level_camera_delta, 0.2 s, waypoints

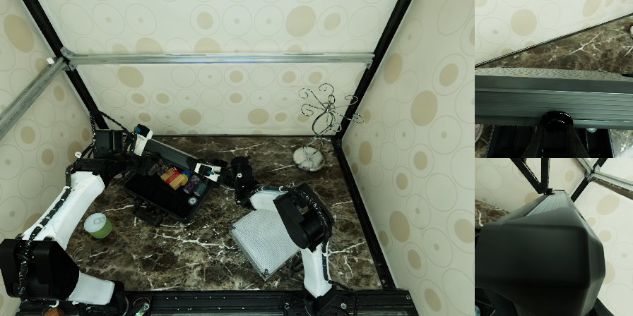R -134 706 537, -89 9 44, 32 -57 76, 51. L -287 650 534, 37 64 68, 90 -4 -44, 24. Camera 892, 1 77 64, 100 -1 0

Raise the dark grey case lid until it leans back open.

R510491521482501508496 L504483446499495490499
